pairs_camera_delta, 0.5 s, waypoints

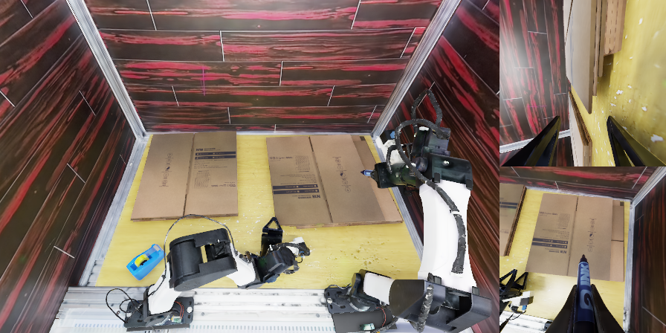R 371 23 716, -9 5 100, 99 -12 9, 18. L 85 214 873, 18 -58 79, 2 81 59, 64. Camera 874, -1 -61 -79

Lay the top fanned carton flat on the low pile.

R: position x=+0 y=+0 z=+0 rotation rx=+0.0 ry=+0.1 rz=-0.1 grip=-18 | L: position x=+11 y=-30 z=+25 rotation rx=-0.7 ry=-0.3 rz=+1.0 grip=+1
